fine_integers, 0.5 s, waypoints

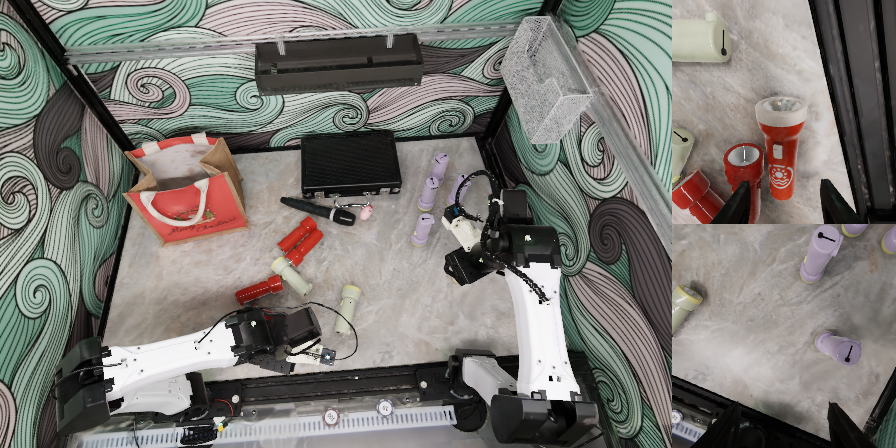R 208 -298 225, 31 16 -94, 41 -91 -2, 60. L 91 80 91, 16 -14 -98, -94 29 -20, 46. Camera -111 -27 979, 50 -2 -87, -7 -100 -2
20784,-29795,22517,-29387,-6222,-5224,6022,9133,8027,9075,-18196,24782,-3225,4648

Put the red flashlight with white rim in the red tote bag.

20937,-29724,22927,-29370,-6415,-5688,6040,9257,7990,8471,-18173,24787,-3162,4599
